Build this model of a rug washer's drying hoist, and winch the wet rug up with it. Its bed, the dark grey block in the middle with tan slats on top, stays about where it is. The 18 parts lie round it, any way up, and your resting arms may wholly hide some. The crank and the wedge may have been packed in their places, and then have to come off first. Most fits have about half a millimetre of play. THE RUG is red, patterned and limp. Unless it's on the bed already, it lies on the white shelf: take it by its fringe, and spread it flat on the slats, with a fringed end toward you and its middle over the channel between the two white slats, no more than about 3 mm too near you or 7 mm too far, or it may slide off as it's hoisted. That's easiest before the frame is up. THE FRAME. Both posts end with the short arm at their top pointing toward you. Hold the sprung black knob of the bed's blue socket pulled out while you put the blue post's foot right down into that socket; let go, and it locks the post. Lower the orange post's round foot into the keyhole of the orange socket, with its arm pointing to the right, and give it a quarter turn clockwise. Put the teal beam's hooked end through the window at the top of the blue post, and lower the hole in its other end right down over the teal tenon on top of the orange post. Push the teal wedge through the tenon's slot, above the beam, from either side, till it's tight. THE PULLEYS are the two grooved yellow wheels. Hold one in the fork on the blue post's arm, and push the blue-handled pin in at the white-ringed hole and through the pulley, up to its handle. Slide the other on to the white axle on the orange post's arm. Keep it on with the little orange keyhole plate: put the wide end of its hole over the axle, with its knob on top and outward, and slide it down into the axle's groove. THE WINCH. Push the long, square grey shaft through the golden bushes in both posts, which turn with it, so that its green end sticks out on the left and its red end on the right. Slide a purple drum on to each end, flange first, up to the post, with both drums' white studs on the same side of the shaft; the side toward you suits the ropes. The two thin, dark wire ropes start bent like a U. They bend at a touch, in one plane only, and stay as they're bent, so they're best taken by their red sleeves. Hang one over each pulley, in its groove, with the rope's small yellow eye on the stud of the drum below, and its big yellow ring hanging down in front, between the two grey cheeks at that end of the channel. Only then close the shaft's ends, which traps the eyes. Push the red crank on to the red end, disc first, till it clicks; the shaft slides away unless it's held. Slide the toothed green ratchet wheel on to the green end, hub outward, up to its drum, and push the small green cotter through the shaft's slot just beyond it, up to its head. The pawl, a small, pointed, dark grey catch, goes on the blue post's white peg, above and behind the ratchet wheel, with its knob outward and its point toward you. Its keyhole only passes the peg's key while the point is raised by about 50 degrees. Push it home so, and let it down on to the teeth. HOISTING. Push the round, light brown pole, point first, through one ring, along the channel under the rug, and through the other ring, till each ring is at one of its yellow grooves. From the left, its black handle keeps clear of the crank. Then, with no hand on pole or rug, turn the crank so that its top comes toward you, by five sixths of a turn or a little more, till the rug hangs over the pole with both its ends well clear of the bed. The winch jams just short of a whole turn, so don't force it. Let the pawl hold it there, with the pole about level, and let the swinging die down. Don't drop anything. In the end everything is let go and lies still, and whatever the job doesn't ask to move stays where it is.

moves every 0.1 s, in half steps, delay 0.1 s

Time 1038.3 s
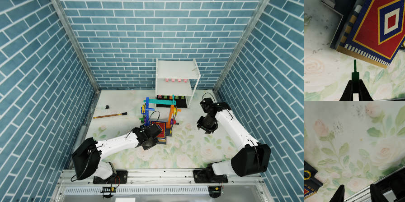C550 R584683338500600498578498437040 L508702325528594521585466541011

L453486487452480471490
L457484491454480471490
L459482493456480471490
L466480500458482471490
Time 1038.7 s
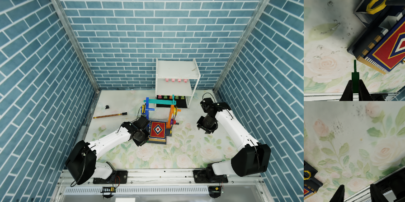C550 R584683338500600498578498437040 L498700329536593509571467562011

L470476506460480469490
L479470519464480468490
L486468533466478468490
L493464547470474468490
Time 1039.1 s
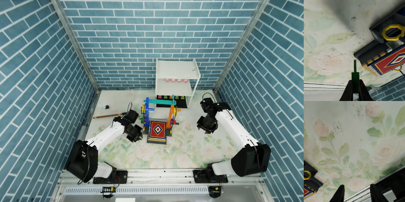C550 R584683338500600498578498437040 L490698334545589500555472578011

L496464556472472468490
L498462564472470468490
L501462570472466468490
L507468546478476475490
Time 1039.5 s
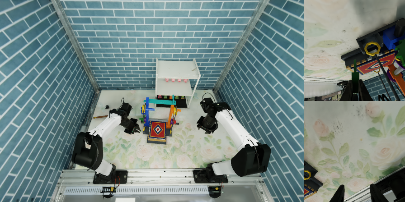C550 R584683338500600498578498437040 L486694347555583500538475589011

L509468547478476475490
L507466552476478476490
L506468558478478475490
L506472554480480477490
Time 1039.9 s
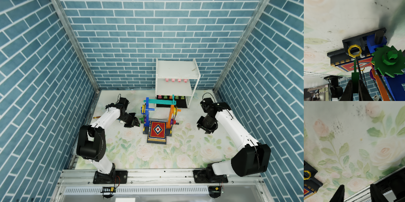C550 R584683338500600498578498437040 L484691357561579502524480595011

L511474537482486477490
L512474533483488479490
L510476529485490481490
L510480523487492483490
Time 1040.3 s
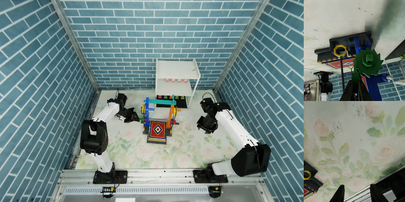C550 R584683338500600498578498437040 L484689366565576503515483597011

L511482519487494483490
L511484515489494485490
L509484515489494485490
L509482515489494485490
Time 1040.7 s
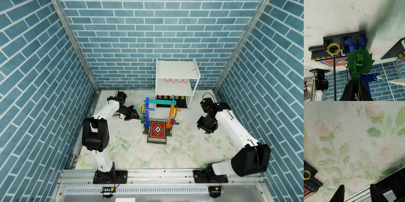C550 R584683338500600498578498437040 L484688369567574503512485598011

L509482517489496485490
L509486511491496485490
L510488503491498487490
L510488499491498487490
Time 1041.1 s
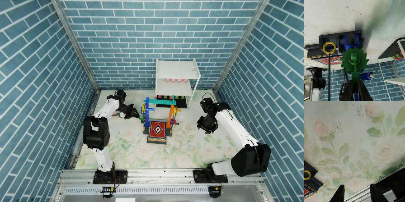C550 R584683338500600498578498437040 L483687372568573504510486599011

L510490499491500489490
L510490499493500488490
L510490499493500488490
L508492499495500490490
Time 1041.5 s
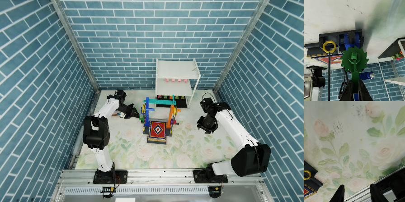C550 R584683338500600498578498437040 L484686372569572503509487599011

L506492500495500492490
L504494500
hold
hold
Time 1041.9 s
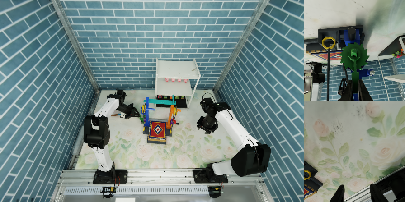C550 R584683338500600498578498437040 L485685372572570501509489599011

hold
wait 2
L496506498510498501490
L494508494520498501490
L498510494518500501490
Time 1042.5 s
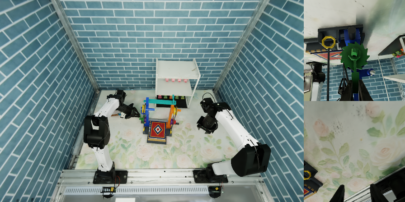C550 R584683338500600498578498437040 L485686371572569501508489599011

L502496502518500501490
L505492508514500501490
L502494504512500501490
L500494500510500503490
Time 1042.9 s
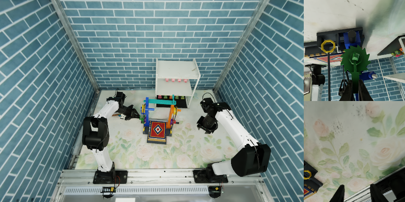C550 R584683338500600498578498437040 L484687371573568505508485599011

L502494498508500503490
L502492498508502503490
L498492498506500504490
L500496500
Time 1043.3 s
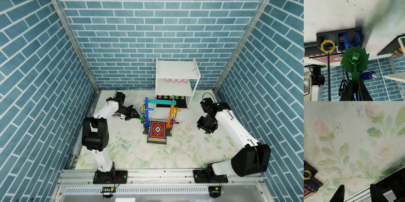C550 R584683338500600498578498437040 L484687371573568506507484598011

hold
hold
hold
hold
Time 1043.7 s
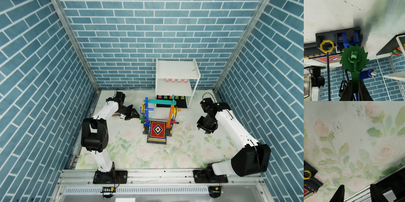C550 R584683338500600498578498437040 L484686371572569507507482598011

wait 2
L498502498504500498490
L498502496508500497490
L498500494514502497490
L498496498520502499490
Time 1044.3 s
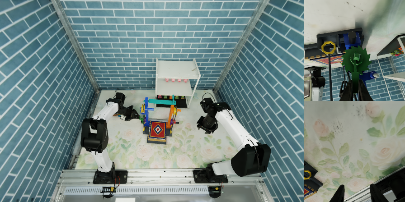C550 R584683338500600498578498437040 L484687370572569508507481598011

L498494502516502499490
L499494508514500499490
L499494510510500499490
L499496508506500500490
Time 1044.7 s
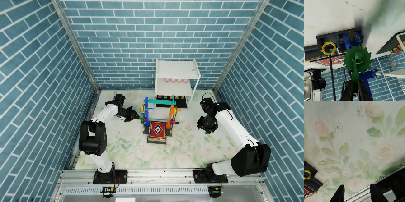C550 R584683338500600498578498437040 L484687369572568511507476597011

L498496506
L498494506
L498494506
L498496504
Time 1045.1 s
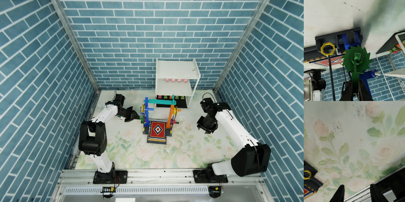C550 R584683338500600498578498437040 L484687369572568512507475596011

L498496504
L498496504
L500496502
L500496502
L500496502
L500496502
L500496502
L500496502
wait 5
L502500500
L504502500
L502504500
L500508502
L500510502
L500512504
L500516504
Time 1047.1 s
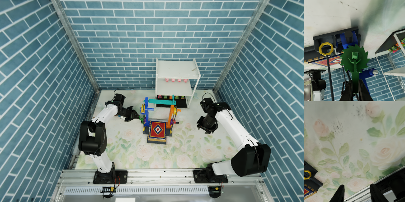C550 R584683338500600498578498437040 L484687370572568513508473596011

L500520502
L500520502
L500520500
L500520498
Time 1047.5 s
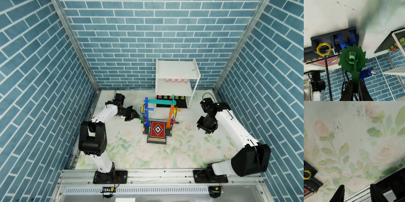C550 R584683338500600498578498437040 L484686371572567514508472596011

L500520496
L500522496
L500520496
L500520496
L500518496
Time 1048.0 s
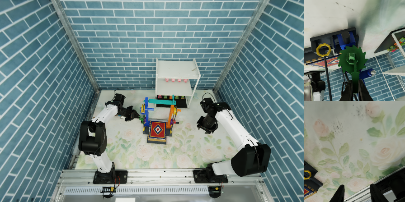C550 R584683338500600498578498437040 L484687371572567515508471595011

L500516496
L500516496
L500500500500500500490
L500500500
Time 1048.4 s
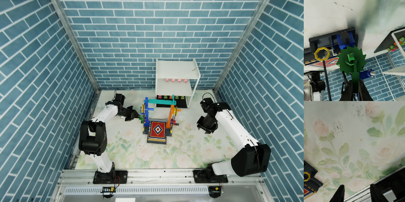C550 R584683338500600498578498437040 L484687371573567515508471595011

hold
hold
hold
R492502507508488505500
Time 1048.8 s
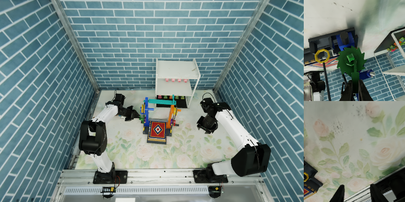C550 R584683338500600498578498437040 L485687371573567515508471595011

R483506515515474509500
R475508522523462514500
R470502528529456518500
R466500532531452520500
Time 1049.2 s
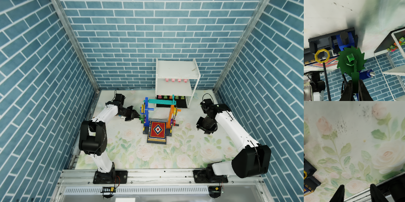C550 R583685338498600502584503445040 L485687371573567515508471595011

R464498534533450520500
R462500537534450522500
R462500537534450522500
R462498539536448522500
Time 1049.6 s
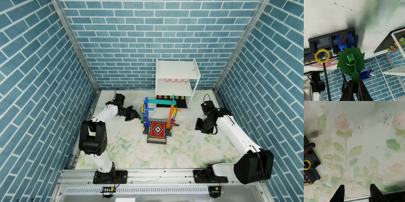C550 R580687341489599511593514466040 L485687371573567515508471595011

R463496541536448522500
R463494541538448524500
R461492541538448524500
R459490539540448523500
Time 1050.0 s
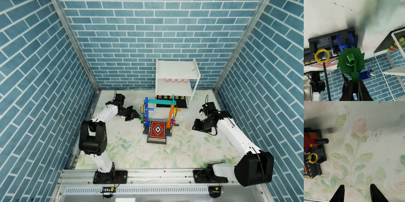C550 R576689345477596518596525490040 L485687371573567515508471595011

R459488539540448523500
R459488539540446523500
R459486539540446525500
R457488539540446525500
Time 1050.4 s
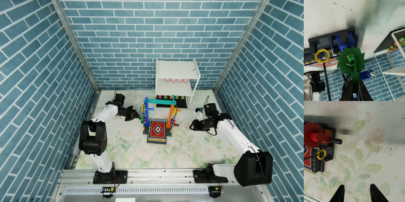C550 R573691348464590524593533515040 L485687371573567515508471595011

R456494537538446526500
R456494535538446524500
R458492535538446526500
R458490533540446525500
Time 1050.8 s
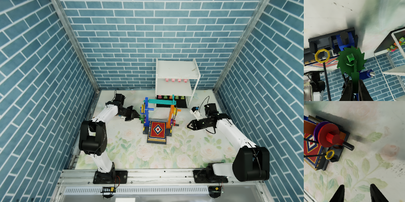C550 R568692353450583525583538540040 L485687371573567515508471595011

R458490531538446526500
R458490529538446526500
R458488529538446528500
R460484533540448527500
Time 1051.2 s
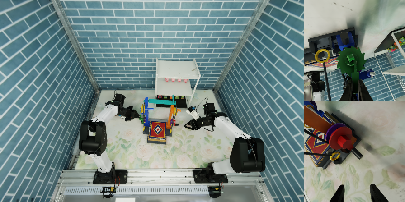C550 R564695356438576520568539562040 L485687371573567515508471595011

R460476537544448529500
R461470539546448529500
R462470537544448529500
R464472530540450529500
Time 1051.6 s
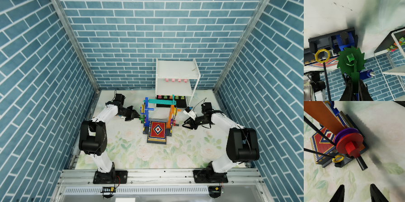C550 R559697360428568513548535581040 L485687371573567515507471595011

R467476522534456528500
R471476514530462524500
R473476510526466524500 L498496500
R473476510524468522500 L498492500
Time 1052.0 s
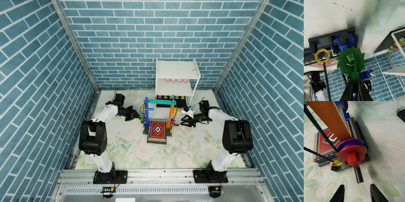C550 R556698365421561507528525593040 L485687371573567515507471595011

R473478510520468523500 L496488500
R476480506517472521500 L494486502
R480480501511480519500 L496486502
R482478495507488518500 L496486502
